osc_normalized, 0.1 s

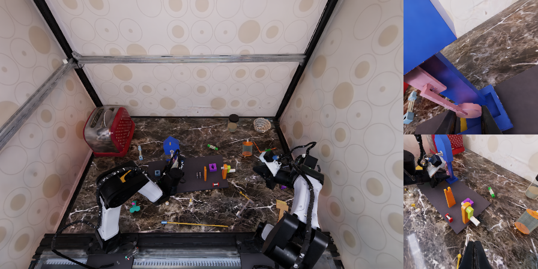R 242 -291 206, 56 69 -45, 78 -63 1, 0. L 363 86 56, 95 4 -31, -12 -86 -49, 29. Camera -127 -56 885, 64 -1 -77, -1 -100 0

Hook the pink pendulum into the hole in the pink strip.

[0.000, 0.000, 0.000, 0.000, 0.000, 0.000, 1.00, -0.002, 0.000, 0.000, 0.000, 0.000, 0.000, 0.65]
